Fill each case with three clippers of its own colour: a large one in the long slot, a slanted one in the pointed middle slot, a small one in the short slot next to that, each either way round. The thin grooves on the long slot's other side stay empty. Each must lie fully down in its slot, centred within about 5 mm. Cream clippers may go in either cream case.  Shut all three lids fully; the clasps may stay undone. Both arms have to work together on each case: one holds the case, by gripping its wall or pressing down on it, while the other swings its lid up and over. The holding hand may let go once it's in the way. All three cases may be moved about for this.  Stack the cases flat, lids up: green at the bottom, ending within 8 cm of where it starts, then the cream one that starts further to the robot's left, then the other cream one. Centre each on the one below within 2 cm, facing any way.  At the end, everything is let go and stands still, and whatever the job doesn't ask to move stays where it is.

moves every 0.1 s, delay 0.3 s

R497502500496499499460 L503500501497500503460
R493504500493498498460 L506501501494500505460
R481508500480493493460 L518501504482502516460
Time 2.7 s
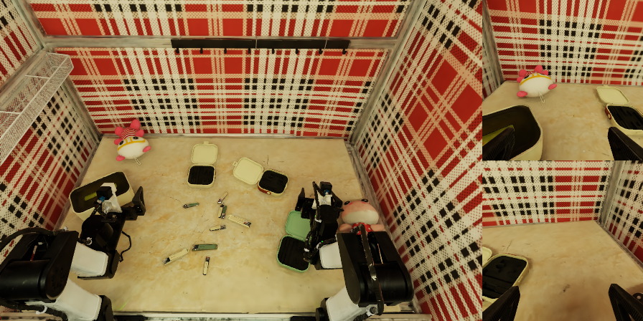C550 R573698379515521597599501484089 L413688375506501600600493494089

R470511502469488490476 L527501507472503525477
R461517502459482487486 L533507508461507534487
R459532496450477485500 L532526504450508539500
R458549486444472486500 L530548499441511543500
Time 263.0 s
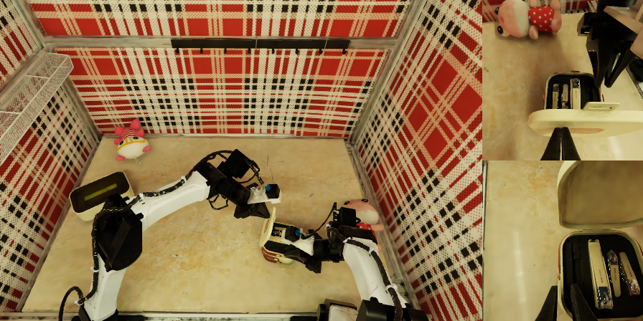C550 R540703328428567520527500596013 L527687349572566478475495403000

R487495470491502499500 L529507503504498496500
R493499480490504499500 L527508504505498495500
R500503489490505498500 L523510504505499495500
R502505493493504497500 L519514503504499495500
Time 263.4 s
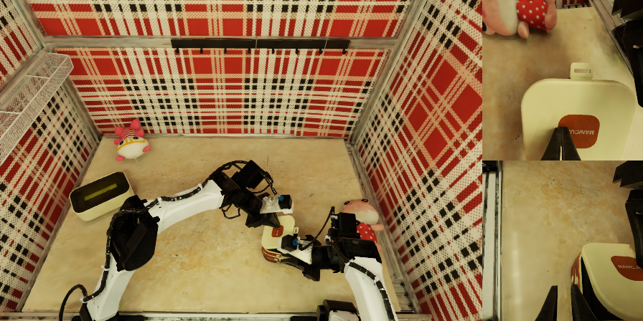C550 R535695320427565521522493597013 L535695346570568476474493404000

R503504495495503497500 L514515502503499497500
R503504496496502497500 L510514502502499497500
R503503496496502496500 L509507502503500497500
R503503496496502496500 L507504501
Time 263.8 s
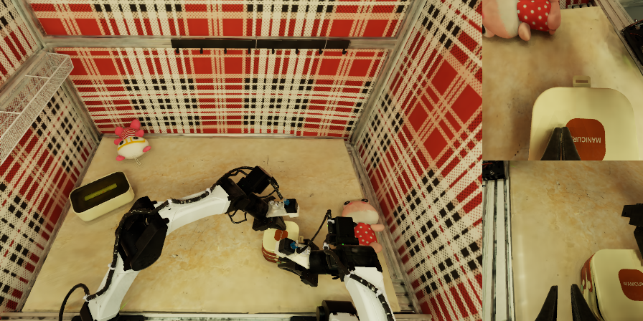C550 R533695318427565519524498597013 L540700346571567478475496403000

R503503497497502497500 L506504500
R503501499 L505504499
L505504499
L505504499
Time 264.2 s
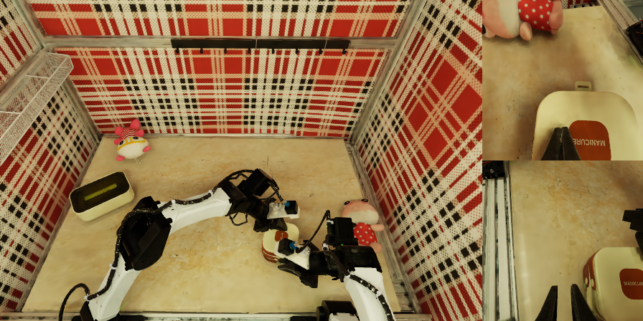C550 R533696317428567518525500597013 L541701347573565479475497403000

L504504499
R500498501 L502504499
R500498501 L501504499
R499498501 L500504499
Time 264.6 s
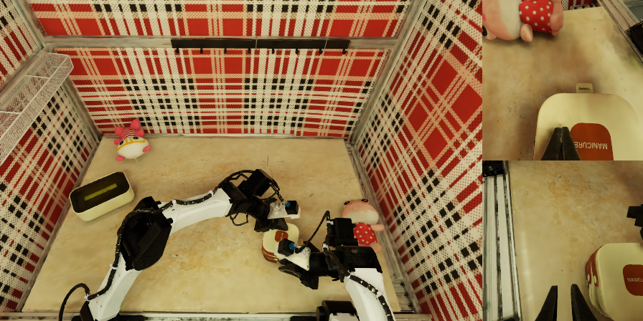C550 R534696316429568518526502597013 L542701347573565480475499403000

R499498501 L499504499
R500498501 L499504499
R500498502 L498504499
R500498501 L498504499
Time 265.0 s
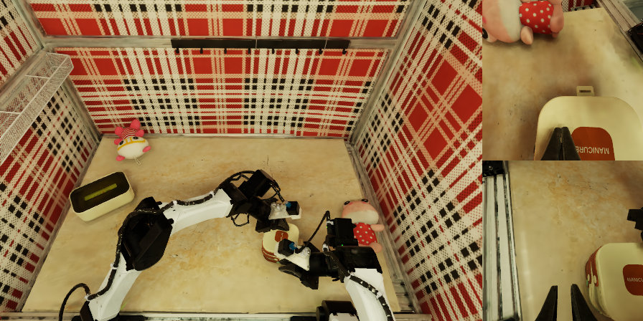C550 R534696316429568518526501597013 L543701347574564480475500403000

R499498501 L498504499
L498504499
L498504499
L498504499
L498503499
L498503499
L499503499
L499503499
L499503499
R500500500500500500533 L499499499
R500500500500500500533 L499494499
R500500500500500500517 L498489499
L499484500
L493479501
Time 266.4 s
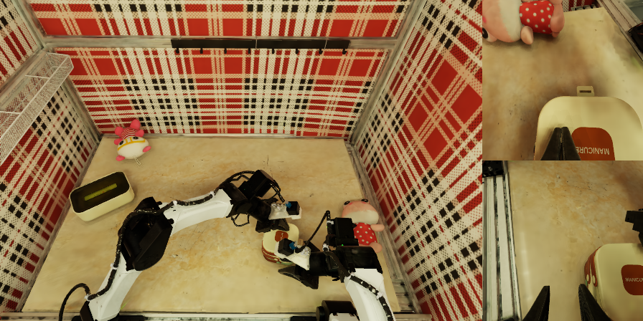C550 R534696316429568518526501597036 L543702347574565480475500403000

L489474503
L481464506
L474455506
L472450507501500497540
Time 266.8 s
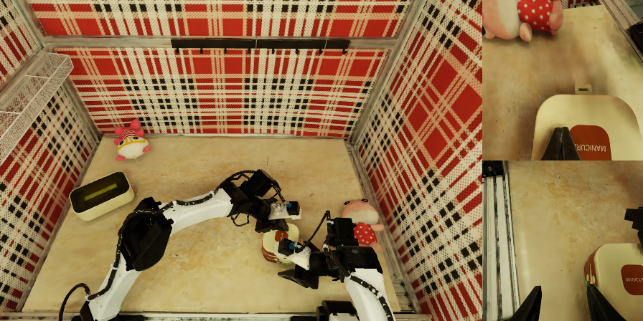C550 R534696316429568518526501597045 L542701346572566480475498403000

L475446509503501495540
L486446507505502492530
L495448505506503490506
L501449504507503488500
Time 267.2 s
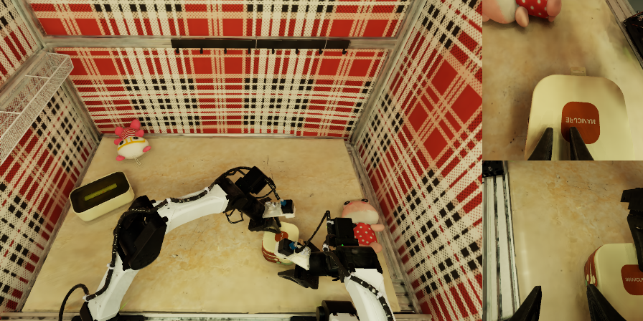C550 R534696316429568518526501597045 L535701347567570478477491403027

L504448505508503487500
L505447506508503486500
L505447506508503486500
L505451506507502487500
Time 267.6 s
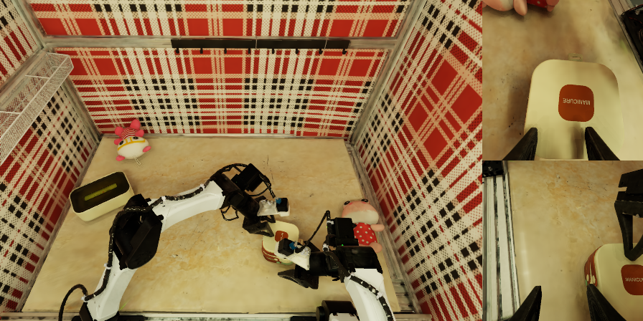C550 R534696316429568518526501597045 L531701347565573477478488403045

L506461505506502489500
L506476504504501493500
L505490503502501496500
L503498502
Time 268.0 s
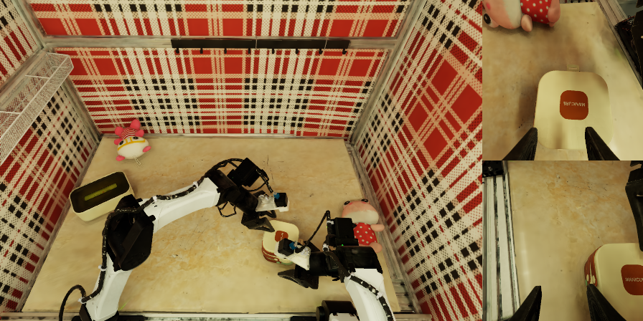C550 R534696316429568518526501597045 L531692347570569478476494403045

L502501501
L501502502
L501502502
L500503501
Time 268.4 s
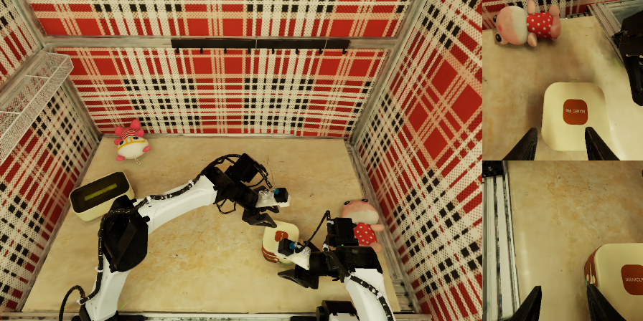C550 R534696316429568518526501597045 L532687348573565479474498403045

L500504501
L500505500
L500505500
L499505500
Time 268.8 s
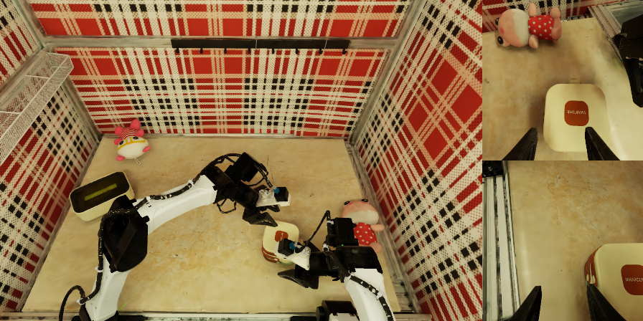C550 R534696316429568518526501597045 L533686348573565479474499403045

L500505500
L500505500
L500505500
L499505500
L500504500
L500504500
L500504500
L499503500
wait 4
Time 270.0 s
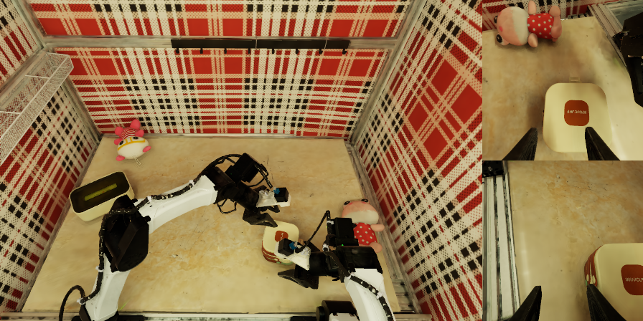C550 R534696316429568518526501597045 L533687348573565479474498403045

hold
hold
hold
hold
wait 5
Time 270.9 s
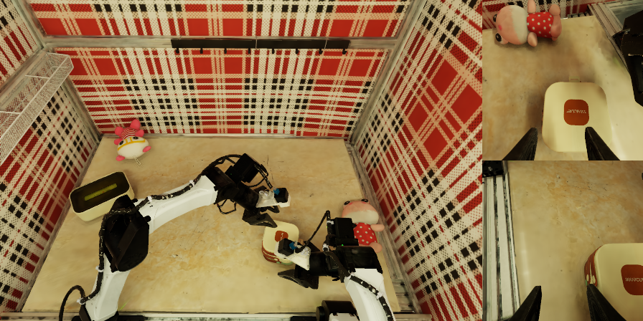C550 R534696316429568518526501597045 L533688348573565479474498403045

done
